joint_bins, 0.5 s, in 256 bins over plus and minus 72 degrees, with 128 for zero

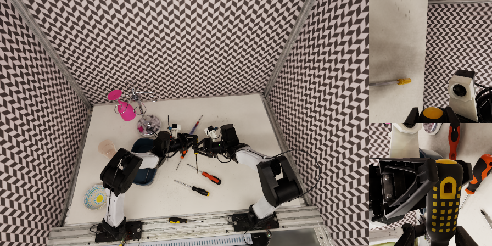R joints 16 94 46 7 -56 49, 319 -69 125, 17 91 -38, 0 -38 -92, 41. L joints -34 119 58 49 35 -82, 382 -68 117, 34 -92 -17, 6 -16 98, 27. Camera -93 -8 993, 55 -1 -84, -7 -100 -3

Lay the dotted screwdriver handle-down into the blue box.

115 120 131 100 119 109 136 132 119 121 119 132 135 0
